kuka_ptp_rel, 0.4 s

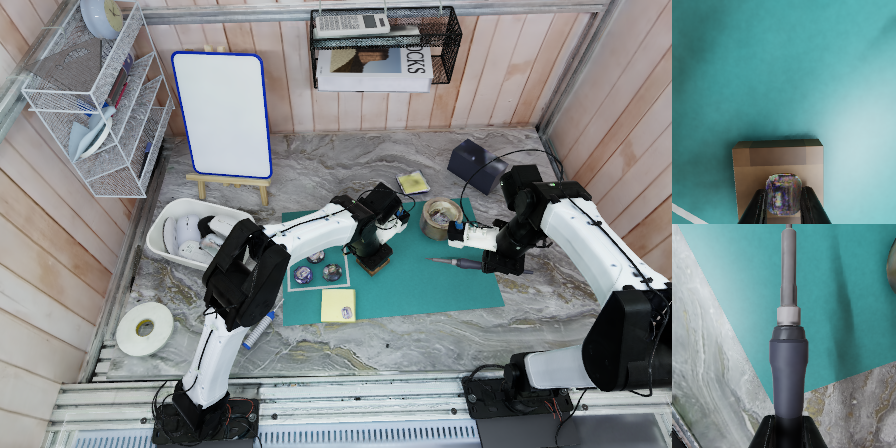R joints 0 79 61 -69 -8 -68, 236 -279 122, 7 16 -99, 93 -38 0, 15. L joints -47 125 96 -43 2 7, 322 -58 32, 16 -24 -96, -83 -56 0, 19. Camera -141 43 871, 56 -2 -83, -7 -100 -2

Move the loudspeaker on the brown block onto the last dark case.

R: PTP_REL {A1 0.39, A2 -0.95, A3 -2.31, A4 2.06, A5 -2.60, A6 -2.74}
R: GRIP(0.2)
L: PTP_REL {A1 -0.08, A2 -0.71, A3 2.26, A4 -3.37, A5 -0.31, A6 0.03}
L: GRIP(11.0)
